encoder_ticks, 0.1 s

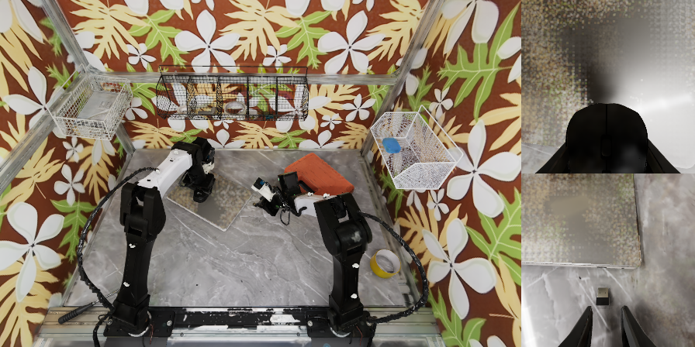R joints 19 115 64 3 -31 -31, 421 -63 33, 36 66 -66, 88 -48 0, 27. L joints -17 134 122 -73 1 -1, 454 169 68, 6 -2 -100, -28 -96 0, 57. Camera -118 -57 882, 63 -1 -78, 0 -100 1
2265,3359,2780,2078,1693,1701,27,1854,3571,3433,1215,2054,2041,57

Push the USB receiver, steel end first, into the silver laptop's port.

2265,3358,2780,2071,1692,1702,26,1852,3612,3458,1178,2058,2046,30
